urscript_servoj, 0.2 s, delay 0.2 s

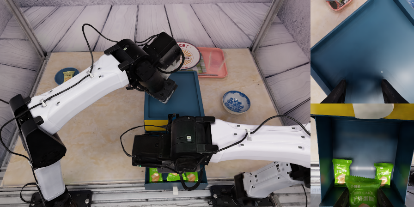R joints 84 83 79 -85 15 82, 72 -70 187, 27 -1 -96, 1 -100 1, 37. L joints -54 109 115 -70 -7 -13, 286 -44 234, 36 -28 -89, -62 -78 -1, 53. Camera -117 -8 747, 57 -2 -82, -3 -100 0
servoj([1.4680, 1.4476, 1.3844, -1.4889, 0.2677, 1.4356]) # right
rq_move(146) # right
servoj([-0.9409, 1.8946, 2.0030, -1.2225, -0.1189, -0.2252]) # left
rq_move(97) # left

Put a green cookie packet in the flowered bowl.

servoj([1.4685, 1.4376, 1.4031, -1.5026, 0.2710, 1.4359]) # right
rq_move(154) # right
servoj([-0.9380, 1.9037, 1.9921, -1.2325, -0.1083, -0.2268]) # left
rq_move(99) # left
